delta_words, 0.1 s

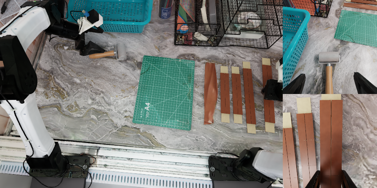R 443 668 260, 8 93 35, 98 -2 -19, 33. L -178 606 455, 78 62 10, 13 -1 -99, 86. Camera 721, -3 93 36, 100 4 0

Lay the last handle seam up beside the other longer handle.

R down 25 away 4 tipaway 1 ccw 3 close 33 L open 1
